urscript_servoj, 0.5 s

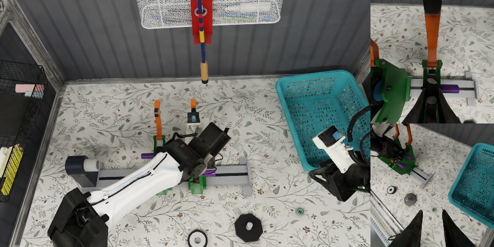R joints -16 67 67 -65 -34 -43, 268 -274 241, 47 46 -76, 62 -78 -8, 36. L joints -46 112 90 -45 -25 -42, 371 23 141, 56 2 -83, 3 -100 -1, 18. Camera -16 -7 924, 53 7 -85, 2 -100 -7
servoj([-0.2798, 1.1631, 1.1655, -1.1290, -0.5896, -0.7540]) # right
rq_move(154) # right
servoj([-0.8026, 1.9497, 1.5761, -0.7818, -0.4374, -0.7381]) # left
rq_move(205) # left

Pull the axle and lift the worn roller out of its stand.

servoj([-0.0649, 1.4447, 1.1607, -0.7964, -0.6948, 0.4179]) # right
rq_move(214) # left
